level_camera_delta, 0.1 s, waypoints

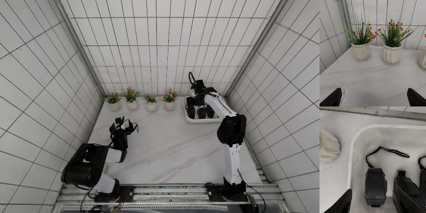R 252 678 601, -6 90 44, 99 0 12, 68. L -257 685 433, -27 18 95, 96 3 26, 93. Camera 796, 0 76 65, 100 0 0

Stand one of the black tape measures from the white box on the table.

R503502491496502499499
